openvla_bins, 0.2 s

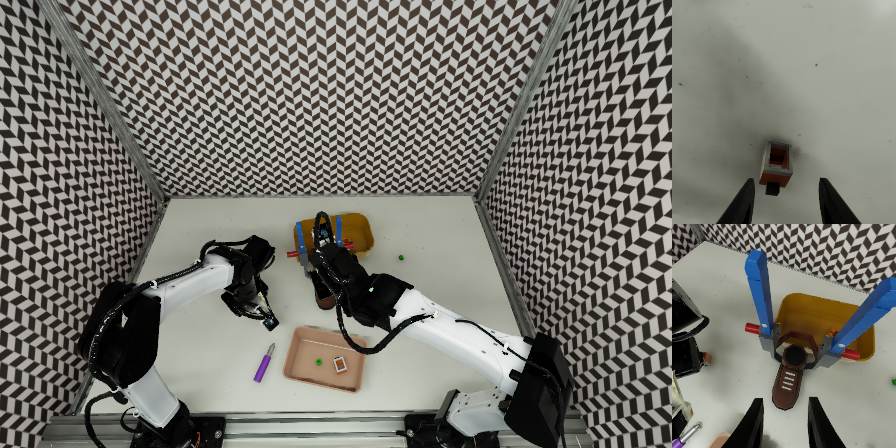R -23 89 763, -30 -22 93, 91 -36 21, 28. L -236 215 905, -11 53 84, -70 56 -45, 44. Camera 892, -1 -63 -77

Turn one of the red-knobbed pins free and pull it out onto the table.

111 130 122 132 133 139 78 130 124 125 135 135 118 122
